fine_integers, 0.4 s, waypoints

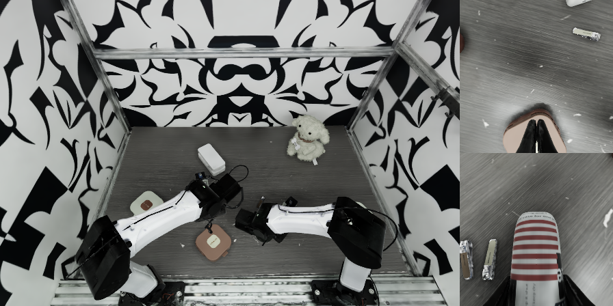R 228 -125 45, 49 -44 -75, -71 -71 -5, 51. L 242 135 122, 39 12 -91, 28 -96 0, 0. Camera -122 67 885, 63 -1 -78, -1 -100 1
22802,-12545,4469,25254,-10764,9837,5076,24214,13528,12151,-29828,-4283,-6415,0

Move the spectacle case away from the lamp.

22525,-14382,3306,24587,-10307,10227,1052,24224,13520,12171,-29830,-4283,-6423,0
